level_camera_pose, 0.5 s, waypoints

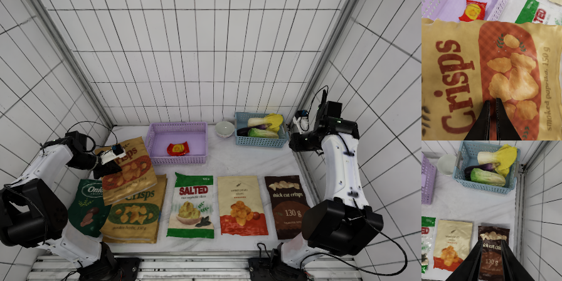R 335 544 438, -4 86 50, 100 0 8, 32. L -407 659 397, 45 86 25, 47 1 -88, 6. Camera 801, 0 76 65, 100 0 0
R584636360496586550600500508032 L398665349545586525547501412006

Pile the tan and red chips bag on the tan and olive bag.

L409667322551586503506500400004
